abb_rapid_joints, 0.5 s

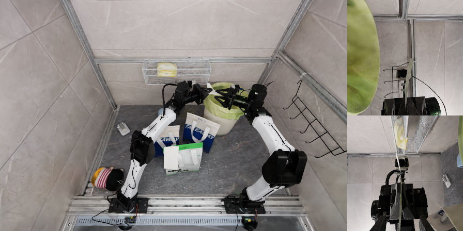R joints -1 94 85 3 -60 85, 453 -168 388, 51 86 -5, -3 -4 -100, 39. L joints -34 129 128 4 32 -93, 488 -133 389, 41 -91 4, 0 5 100, 0. Camera -122 62 887, 65 1 -76, 0 -100 -1
T_ROB_R: MoveAbsJ [-0.8,94.3,85.2,3.4,-60.5,84.8], vmax, fine, tool0;
T_ROB_R: g_MoveTo 39.0;
T_ROB_L: MoveAbsJ [-33.9,129.2,127.6,4.3,31.8,-92.7], vmax, fine, tool0;
T_ROB_L: g_MoveTo 0.2;

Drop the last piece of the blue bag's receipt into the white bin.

T_ROB_R: MoveAbsJ [0.5,95.7,86.2,6.1,-57.4,86.0], vmax, fine, tool0;
T_ROB_R: g_MoveTo 0.0;
T_ROB_L: MoveAbsJ [-33.9,129.3,127.7,4.2,31.6,-92.6], vmax, fine, tool0;
T_ROB_L: g_MoveTo 0.0;
